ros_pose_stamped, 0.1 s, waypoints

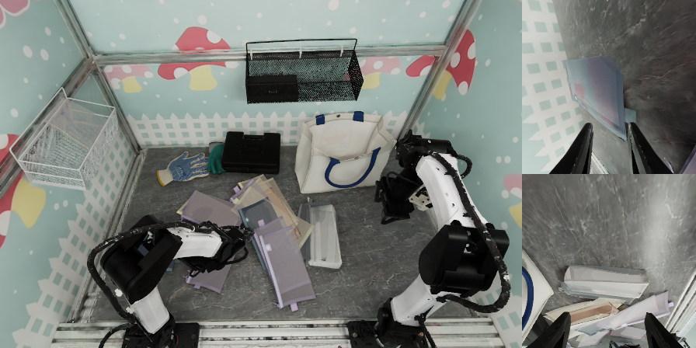R 285 -315 196, 1 15 -99, -100 5 0, 68. L 231 285 45, 36 73 -58, -18 -56 -81, 30. Camera -150 27 886, 64 0 -77, -1 -100 -1
right_pose: {position: {x: 0.2851, y: -0.3153, z: 0.1958}, orientation: {x: -0.687, y: 0.723, z: 0.052, w: 0.057}}
right_gripper: {position: 0.0680}
left_pose: {position: {x: 0.2313, y: 0.2848, z: 0.0453}, orientation: {x: -0.873, y: 0.164, z: -0.123, w: 0.442}}
left_gripper: {position: 0.0301}

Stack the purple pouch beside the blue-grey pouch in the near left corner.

right_pose: {position: {x: 0.2851, y: -0.3153, z: 0.1958}, orientation: {x: -0.689, y: 0.720, z: 0.053, w: 0.059}}
right_gripper: {position: 0.0685}
left_pose: {position: {x: 0.2245, y: 0.2910, z: 0.0464}, orientation: {x: -0.865, y: 0.176, z: -0.101, w: 0.459}}
left_gripper: {position: 0.0302}
